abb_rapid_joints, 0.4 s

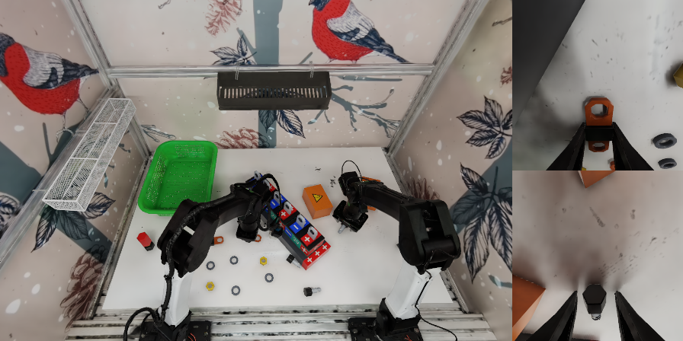R joints 9 107 69 -47 4 50, 342 -270 19, 7 -6 -100, -68 -74 0, 46. L joints -35 116 80 -53 0 68, 305 92 13, 0 0 -100, -97 23 0, 31. Camera -111 72 887, 64 -1 -77, -2 -100 0
T_ROB_R: MoveAbsJ [8.6,107.2,68.6,-46.6,3.8,50.0], vmax, fine, tool0;
T_ROB_R: g_MoveTo 46.0;
T_ROB_L: MoveAbsJ [-34.8,115.7,79.6,-52.5,0.3,68.5], vmax, fine, tool0;
T_ROB_L: g_MoveTo 31.0;

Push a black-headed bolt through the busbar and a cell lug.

T_ROB_R: MoveAbsJ [8.2,107.6,68.6,-45.2,4.0,49.7], vmax, fine, tool0;
T_ROB_R: g_MoveTo 45.7;
T_ROB_L: g_MoveTo 0.0;
